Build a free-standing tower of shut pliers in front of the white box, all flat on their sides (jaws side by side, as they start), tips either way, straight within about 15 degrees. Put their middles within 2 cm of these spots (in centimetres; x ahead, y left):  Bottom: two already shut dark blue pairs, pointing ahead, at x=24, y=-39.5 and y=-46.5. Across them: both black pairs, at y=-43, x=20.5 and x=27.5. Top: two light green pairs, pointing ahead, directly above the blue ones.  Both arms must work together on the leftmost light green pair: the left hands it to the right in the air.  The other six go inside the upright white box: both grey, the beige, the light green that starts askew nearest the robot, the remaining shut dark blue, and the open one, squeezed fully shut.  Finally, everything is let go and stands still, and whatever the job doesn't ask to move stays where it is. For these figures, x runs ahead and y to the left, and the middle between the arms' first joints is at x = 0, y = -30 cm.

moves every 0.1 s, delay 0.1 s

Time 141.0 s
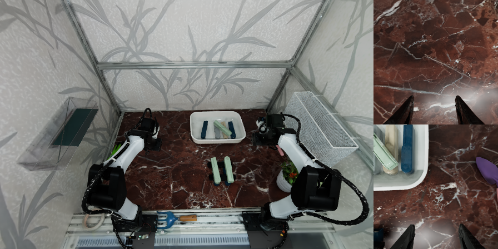C550 R599686375500587548600500500053 L455693372508591540598499482054

done
